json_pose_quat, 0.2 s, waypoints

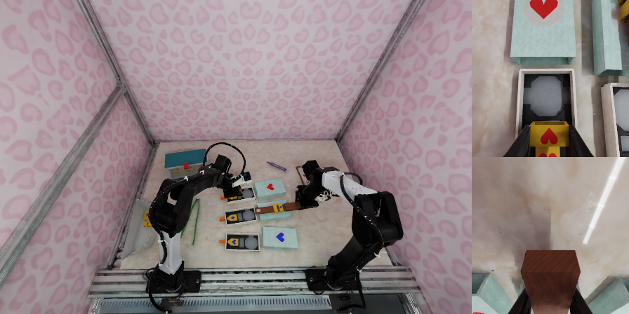R 292 -227 50, -3 21 -98, -99 -12 0, 34. L 364 46 53, 9 -60 -80, -99 -17 1, 35. Camera -112 66 893, 64 0 -77, -1 -100 0
{"right": {"position": [0.292, -0.227, 0.050], "rotation": [0.070, -0.745, 0.659, 0.079], "gripper": 0.034}, "left": {"position": [0.364, 0.046, 0.053], "rotation": [0.212, 0.725, -0.609, 0.240], "gripper": 0.035}}

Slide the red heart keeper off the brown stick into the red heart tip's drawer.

{"right": {"gripper": 0.000}, "left": {"position": [0.365, 0.048, 0.051], "rotation": [0.211, 0.725, -0.610, 0.240], "gripper": 0.000}}
